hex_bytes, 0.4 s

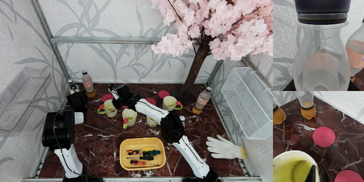R -133 791 625, -57 63 52, 68 1 73, 8. L -382 726 634, -49 18 85, 87 3 50, 62. Camera 886, 2 74 67, 100 -2 0

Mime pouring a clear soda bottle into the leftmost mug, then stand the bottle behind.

800800800800800800FFF8277FF7FB800800800C67
